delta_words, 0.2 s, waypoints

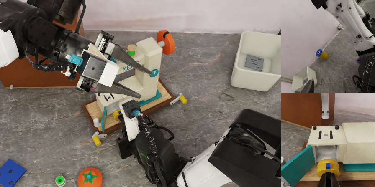R -23 609 359, -49 27 83, 86 0 50, 6. L 10 361 290, 92 29 -27, -40 65 -65, 38. Camera 681, 3 81 59, 100 -4 0

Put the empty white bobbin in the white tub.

R right 15 up 9 near 15 tipaway 0 close 6 L right 2 down 10 near 3 tipaway 3 tipright 2 open 1
